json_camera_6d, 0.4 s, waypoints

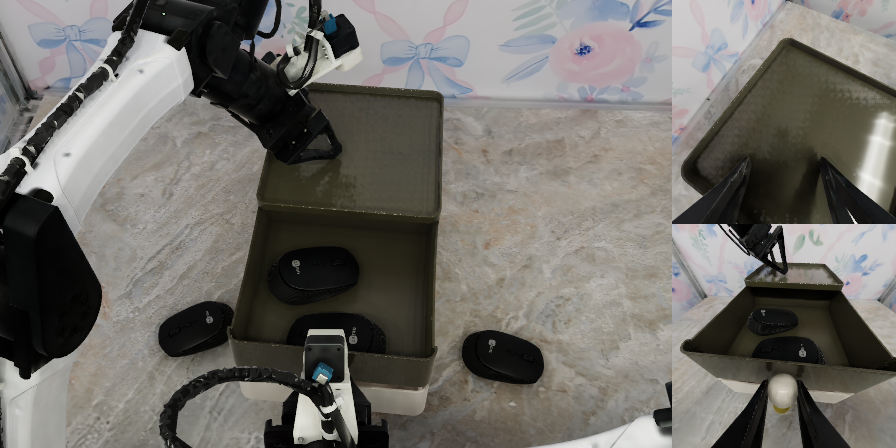R -6 150 643, 1 -51 86, 100 -1 -2, 29. L -21 -110 787, 58 26 77, 43 70 -57, 70. Camera 778, -1 -61 -79
{"right": {"position": [-0.006, 0.150, 0.643], "rotation": [-0.015, -0.859, -0.512, 1.000, -0.006, -0.020], "gripper": 0.029}, "left": {"position": [-0.021, -0.110, 0.787], "rotation": [0.688, -0.662, -0.297, 0.432, 0.702, -0.566], "gripper": 0.070}}

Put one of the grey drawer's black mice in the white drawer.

{"right": {"position": [0.000, 0.154, 0.639], "rotation": [-0.013, -0.850, -0.526, 1.000, -0.001, -0.023], "gripper": 0.050}, "left": {"position": [-0.022, -0.106, 0.789], "rotation": [0.695, -0.664, -0.276, 0.433, 0.693, -0.576], "gripper": 0.070}}
